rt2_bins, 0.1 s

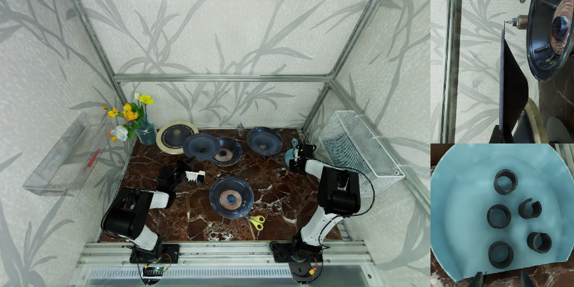R 416 -422 35, 47 -27 -84, -21 -96 19, 34. L 384 154 164, 84 -53 -6, -6 2 -100, 2. Camera -116 47 890, 64 0 -77, 0 -100 0

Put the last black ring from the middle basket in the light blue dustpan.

0 125 128 132 128 126 127 166 139 116 123 127 128 102 255
